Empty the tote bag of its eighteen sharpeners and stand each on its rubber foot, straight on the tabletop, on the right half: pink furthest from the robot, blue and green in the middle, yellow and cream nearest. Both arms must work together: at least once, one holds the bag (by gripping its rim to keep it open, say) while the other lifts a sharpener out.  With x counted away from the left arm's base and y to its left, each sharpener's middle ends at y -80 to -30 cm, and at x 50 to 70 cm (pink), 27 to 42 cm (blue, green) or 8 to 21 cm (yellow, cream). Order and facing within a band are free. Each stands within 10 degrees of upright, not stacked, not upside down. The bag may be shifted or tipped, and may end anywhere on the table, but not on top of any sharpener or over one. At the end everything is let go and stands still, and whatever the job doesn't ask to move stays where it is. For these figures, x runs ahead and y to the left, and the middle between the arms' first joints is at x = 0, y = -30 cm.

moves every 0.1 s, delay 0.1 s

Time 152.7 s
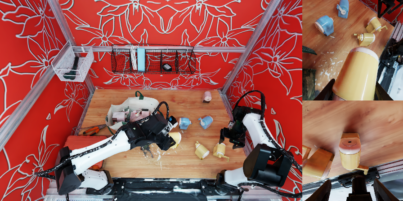C549 R599687329493598483591500459066 L520666326565573523554477419056

L524512501508501493490
L526511502509501492490
L528519498509502492490
L523513499508501493490
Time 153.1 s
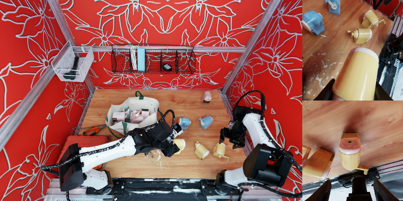C549 R599687329493598483591500459066 L526675321566572520549478416056

L523513502508499491490
L526512505510499489490
L530518503510499488490
L531522505510499488490
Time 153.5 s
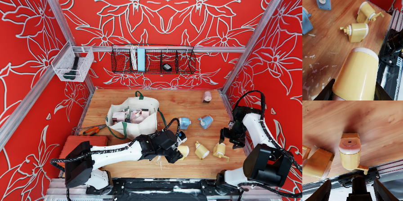C549 R599687329493598483591500459066 L532685317568571518545480413056

L530516509511497487490
L528506513511496485490
L525498514511496485490
L521492514510496486490
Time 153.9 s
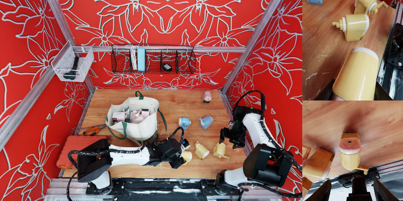C549 R599687329493598483591500459066 L538697316570569519542482411056

L518492514509495487490
L515493514509495488490
L512494513508495489490
L510495513507495490490
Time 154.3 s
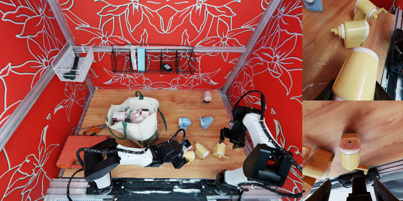C549 R599687329493598483591500459066 L542699317573564522542483411056

L510493512507495490490
L510493512507495490490
L509494512507495491490
L507492511506496491490
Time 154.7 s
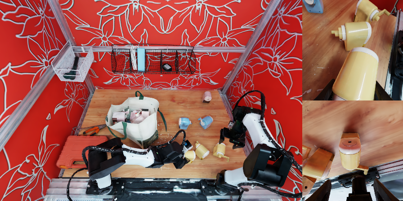C549 R599687329493598483591500459066 L544701318575562525542484411056

L505490510506496492490
L503488509505496493490
L503488509505496493490
L502489509505496494490
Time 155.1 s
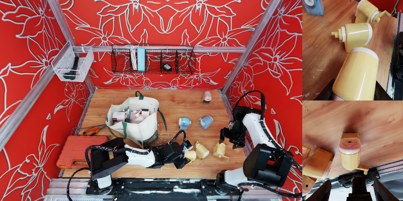C549 R599687329493598483591500459066 L545701319576560525542484411056

L502489509505496494490
L502489507504497494490
L503490505503498495490
L503491504502499496490
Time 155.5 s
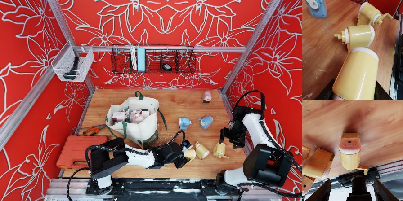C549 R599687329493598483591500459066 L545701320576558529544486411056

L503492503502499497490
L502495501
L501497500
hold
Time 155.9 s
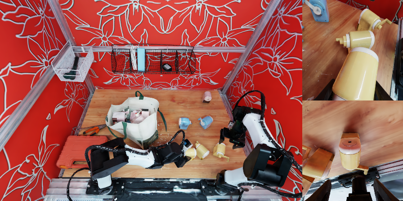C549 R599687329493598483591500459066 L546699321578555531545486412056

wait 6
L499502500
L499505500
L499510500501500500490
L499515501502500500490
L500519501503500500490
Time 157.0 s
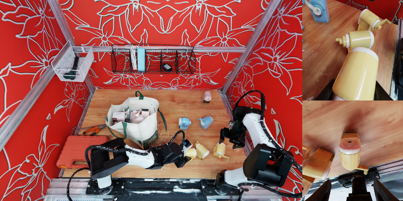C549 R599687329493598483591500459066 L546699321578554531545486412056

L500523501504500500490
L500522501504500500490
L500519502504500500490
L502513503504500500490
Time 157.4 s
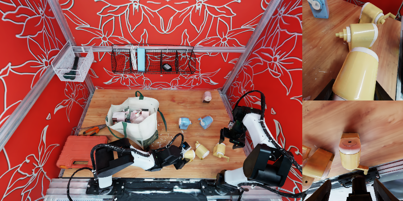C549 R599687329493598483591500459066 L545705321578554532545487412056

L502509502503501500490
L501508501502501500520
L500508501502501501520
L499509501502501502519
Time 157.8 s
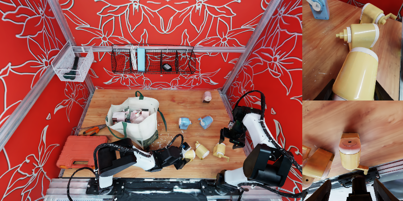C549 R599687329493598483591500459066 L546705321579551534545488412065

L497514500501501504500
L496516499500501505500
L495516499500500505500
L496512499500500504500
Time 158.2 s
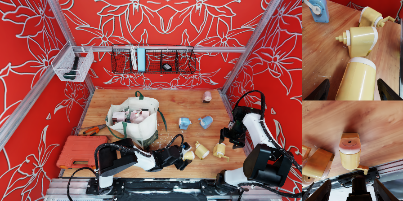C549 R599687329493598483591500459066 L547705321580550534545489411075

L494505498
L492498497
L488488495
L484478493
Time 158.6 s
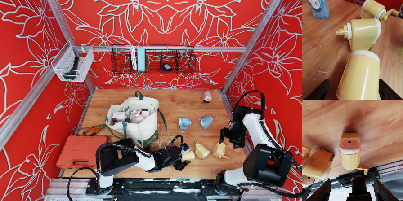C549 R599687329493598483591500459066 L545708321578553534545490411075

L482464492
L480460491
L480468491
L481478491
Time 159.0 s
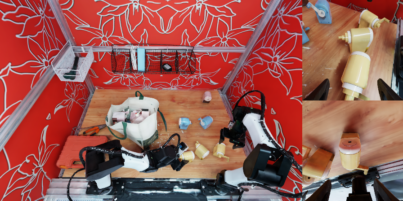C549 R599687329493598483591500459066 L540697319580550534545490411075

L486491494498500504500
L490499496498500504500
L493502497498500503500
L495500498
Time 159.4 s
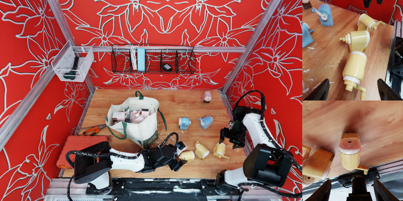C549 R599687329493598483591500459066 L537693318579551534545490411075

L496498498
L497497499
L497496499
L499496499
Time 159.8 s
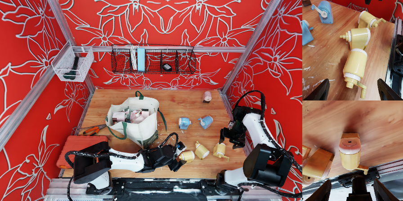C549 R599687329493598483591500459066 L536694317578553534545491411075

L499498499
hold
hold
hold
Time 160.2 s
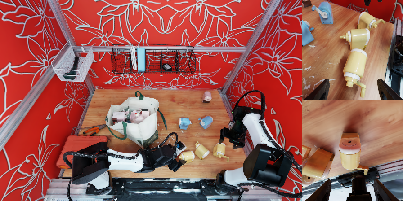C549 R599687329493598483591500459066 L536693317578553534545490411075

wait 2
L498490510497496501517
L495482519495492502517
L495463531492487501509
L496447541491483499500
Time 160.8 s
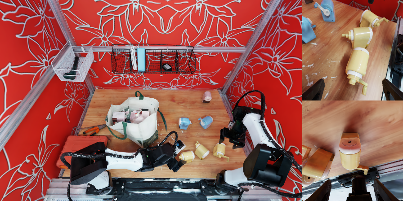C549 R599687329493598483591500459066 L535691319576555535548489413091

L492441543490482498500
L487445540489482499500
L480452538489481500500
L477455537488481500500
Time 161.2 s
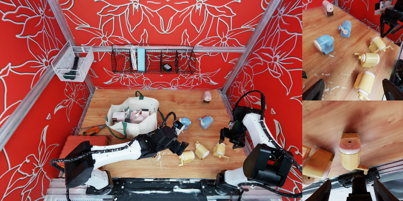C549 R599687329493598483591500459066 L534670334572553544562479424091

L471456536488480499500
L467454537488478498500
L463459535488477497500
L459462534488476497500
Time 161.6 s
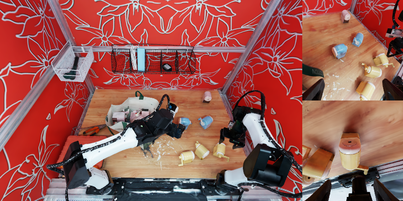C549 R599687329493598483591500459066 L527654346565555553575469441091

L458474531487477498500
L459482528487477499500
L469493520488482500500
L469502519487482501500
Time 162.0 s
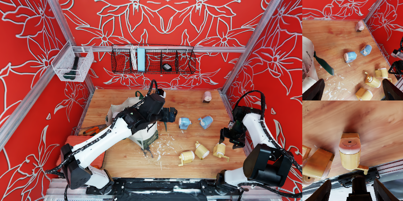C549 R599687329493598483591500459066 L514642356555557561584460462091

L467508522486480501500
L462514525484477502500
L461517525484476501500
L462524522483476502500
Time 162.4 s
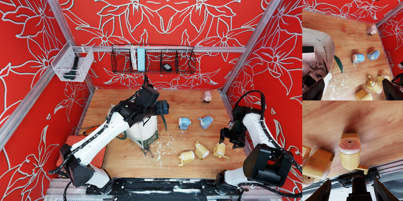C549 R599687329493598483591500459066 L504642363543565562588456485091

L463530520483476503500
L475524514487483503500
L476526511488484503500
L475528511487483503500
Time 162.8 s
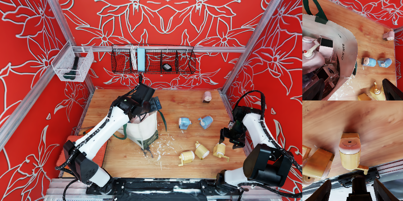C549 R599687329493598483591500459066 L494650368530575559590457510091

L478523511490485503500
L476531510488484504500
L476533508488485504500
L478530507489486504500
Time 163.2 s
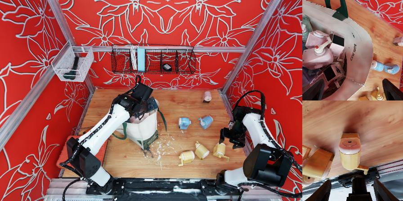C549 R599687329493598483591500459066 L488656370522581555587459526091

L478534504489487505500
L481534502489489505500
L482532501490490506500
L483529502491491505500
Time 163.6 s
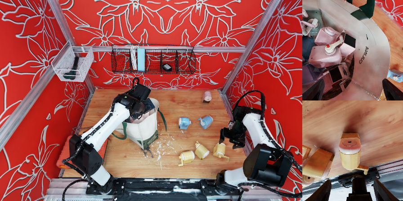C549 R599687329493598483591500459066 L483663371515586549584463539091

L487523501493493505500
L488521501493493505500
L489519501494494505500
L488520501494494505500
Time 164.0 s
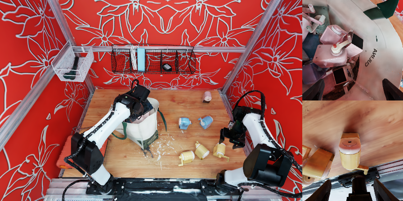C549 R599687329493598483591500459066 L480667371512588546582466545091

L487520501494494505500
L487520500494495505500
L488520500494495505500
L490518500494496505500
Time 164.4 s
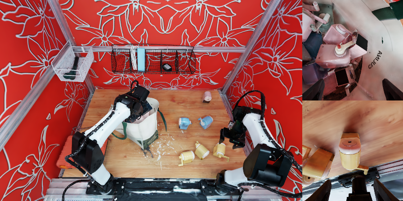C549 R599687329493598483591500459066 L479670371509589544581467549091

L492515501495496505500
L492513501496497505500
L493511501496497505500
L493510501497498504500
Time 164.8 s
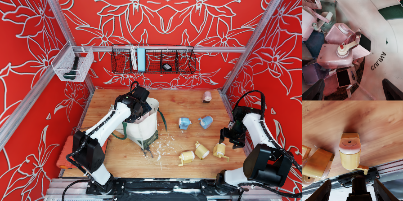C549 R599687329493598483591500459066 L478671371508590542580469551091

L493510501497498504500
L494507501497498504500
L495505500498499503500
L497501500
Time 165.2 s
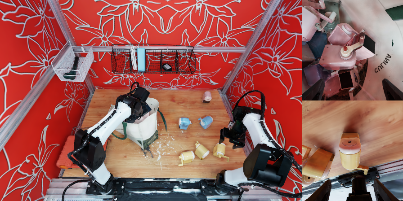C549 R599687329493598483591500459066 L477674371505592540580473553091

L499497501
L501496501
L501496501
L502496501
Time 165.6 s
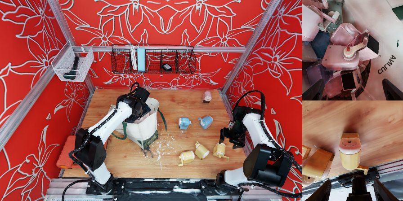C549 R599687329493598483591500459066 L476675371503592539581475554091

L502497501
L501497501
hold
hold
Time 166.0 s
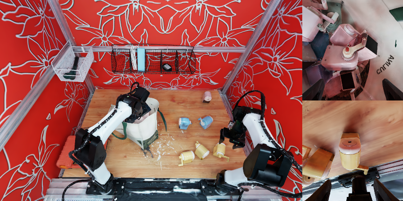C549 R599687329493598483591500459066 L476674371503592539580474553091

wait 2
L498503501503501501500
L495507503505503503500
L491516503506504504500
L489520503507504504500
L488522504506503502500
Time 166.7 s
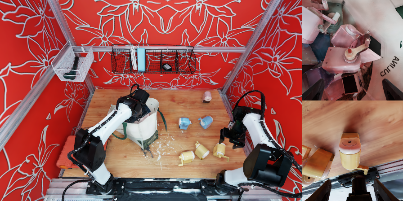C549 R599687329493598483591500459066 L474678371502591541582476552091

L489521506506502501500
L492520508506502500500
L495518508505502499500
L498511507505502499500
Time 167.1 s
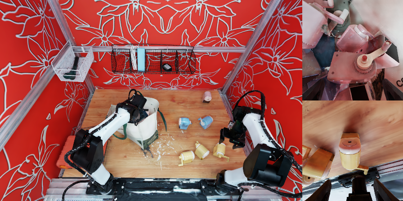C549 R599687329493598483591500459066 L471687371500591542583477551091

L501508507505502499500
L503508507504502499500
L502510505503502499500
L502511504
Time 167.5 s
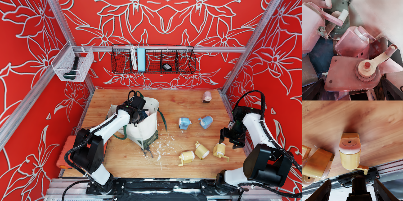C549 R599687329493598483591500459066 L471689372501590545583474550091

L501511503
L501512503
L501514503
L501517503
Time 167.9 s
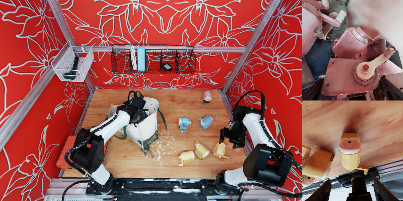C549 R599687329493598483591500459066 L471690373502589546583473549091

L501516502
L501513501
L500510500
L500509500
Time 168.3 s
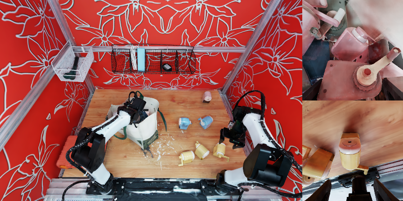C549 R599687329493598483591500459066 L471692374502589546583473549091

L500509499
L500509499
L500508499
L500506500
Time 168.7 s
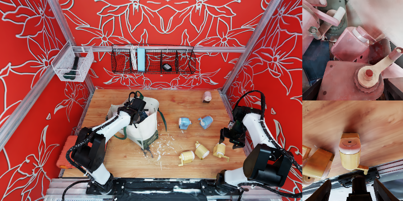C549 R599687329493598483591500459066 L471693374501589546583473549091

L501503500
hold
hold
hold
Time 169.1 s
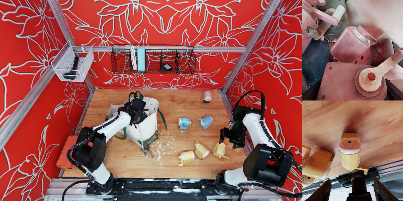C549 R599687329493598483591500459066 L471694374502589546583473548091

hold
L500500499499500500460
L500500499499500500460
L500500499500500500460
L500500499500500500460
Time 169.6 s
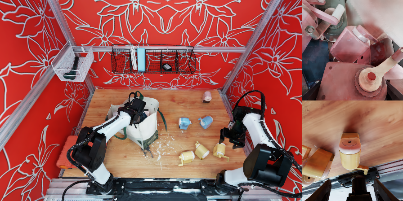C549 R599687329493598483591500459066 L471694374502589546583473548085

L500500499500500500460
hold
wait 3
R493499508504497502522 L502492498
R486497516508495505522 L504484496
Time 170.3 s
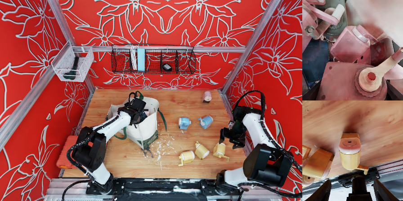C549 R599687329493598483591500459072 L471694374502589546583473548085

R477494526515493509512 L507471497501500499490
R469491536520490512500 L510458498503500498490
R475491531518492510500 L509461500504500497490
R475490532518492510500 L510454507508500494490
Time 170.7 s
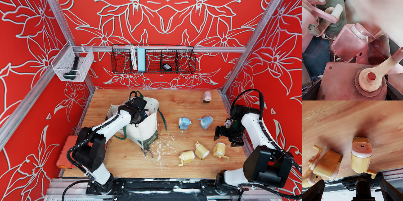C549 R594686334487599492593509465088 L472690373502590544584475548085

R474489533519492511500 L510449511510500491490
R475488532518492510500 L511448513510500491490
R474485533519491511500 L513441515512501489490
R474483534520491511500 L514438514513502488490
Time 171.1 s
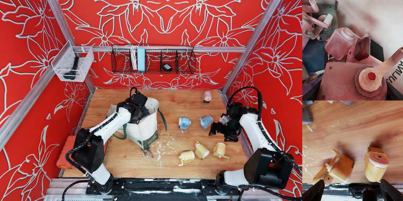C549 R588684341479598504594521472088 L475682375506588547584470545085

R474483533520491511500 L513440513512502489490
R474481533520491511500 L513436512513503488490
R474480533520491511500 L514434512513503488490
R474479533521491511500 L514434511513504488490
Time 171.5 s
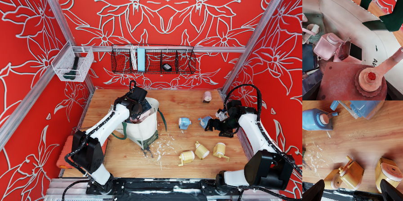C549 R582682347470594515593532482088 L480670378515584553582459541085

R473477533521491511500 L516433510513505487490
R474475532522491511500 L518434508513506487490
R474475532521490511500 L519435507512507487490
R480478526518492509500 L515449506510505490490
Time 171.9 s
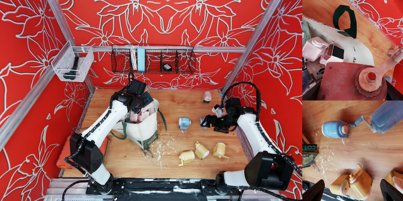C549 R576678354462589526591542492088 L485656381526577558578448534085

R479477525518492509500 L521453506509507489490
R478475526519491510500 L527458506507508489490
R476472528521490511500 L534455507507510487490
R480476523518492509500 L527460506507508489490
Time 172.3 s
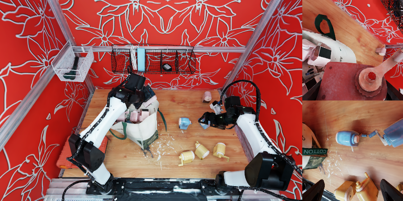C549 R572674359454582534588548502088 L489645383535571560575440527085

R480475522518491509500 L534467503505509489490
R479473522519491509500 L541473503503510489490
R477470524521490510500 L550475505502512487490
R481475520518491508500 L538478504502509489490
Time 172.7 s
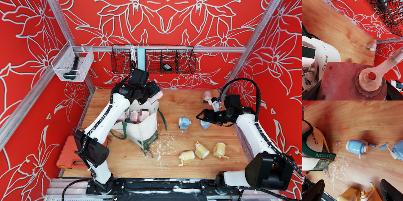C549 R568670364447574540584553512088 L499640385546568557573434520085

R481474519518491508500 L536484502500509489490
R481474518519490509500 L537488502499509490490
R478471520520489509500 L546491504498510489490
R481476516517490508500 L538491502499508490490
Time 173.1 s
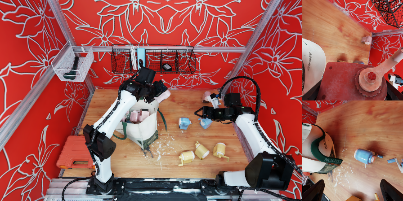C549 R565665368440566546580556522088 L510642386554567550570431517085

R481476515518490508500 L536496501498508491490
R481476515519489508500 L535498502498508491490
R480475516520488509500 L539498505499509490490
R483480512516490507500 L533496503500508491490
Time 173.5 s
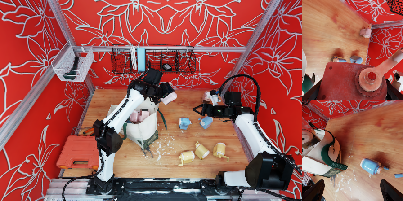C549 R561659372434556550575557534088 L520648387560569541569430516085

R482479512518488508500 L530494505501509490490
R481479512518487508500 L527487508504509489490
R481480511518487508500 L526483510506508489490
R481480510519487507500 L520480509507506490490
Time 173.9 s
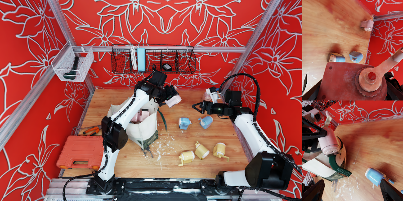C549 R558654375428545552568556546088 L527655388565569532568429516085

R483482508518487507500 L514477507507505492490
R484483506517488506500 L511473505508504492490
R485485506516488506500 L510472504508503493490
R487488504513490504500 L508475503507503493490
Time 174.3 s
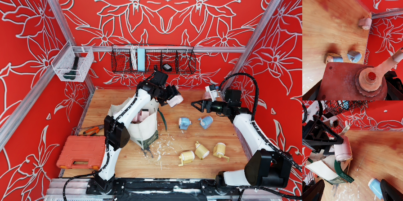C549 R555650377422535551562553558088 L529656389567568530567427515085

R487489503513490504500 L508475504507502494490
R487490502513490504500 L507477504507502494490
R487489501514489504500 L505483503505501496490
R489492501512490503500 L503493502503501498490
